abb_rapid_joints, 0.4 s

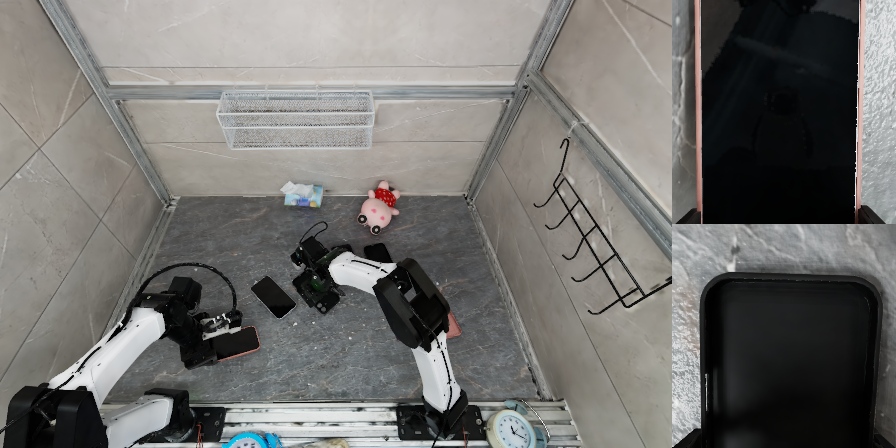R joints 42 119 82 -34 0 -3, 345 -3 17, 23 21 -95, 69 -72 1, 74. L joints -5 66 38 -60 9 61, 162 265 52, 0 -16 -99, -91 -40 7, 74. Camera -117 -57 888, 64 -1 -77, -1 -100 0
T_ROB_R: MoveAbsJ [41.7,119.3,81.7,-34.2,0.0,-2.9], vmax, fine, tool0;
T_ROB_R: g_MoveTo 73.7;
T_ROB_L: MoveAbsJ [-4.8,66.2,37.6,-60.0,9.5,61.0], vmax, fine, tool0;
T_ROB_L: g_MoveTo 73.7;

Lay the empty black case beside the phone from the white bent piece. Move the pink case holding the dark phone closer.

T_ROB_R: MoveAbsJ [41.9,119.5,81.8,-33.8,-1.0,-3.2], vmax, fine, tool0;
T_ROB_R: g_MoveTo 59.8;
T_ROB_L: MoveAbsJ [-12.5,68.7,39.5,-60.7,17.9,75.0], vmax, fine, tool0;
T_ROB_L: g_MoveTo 55.4;
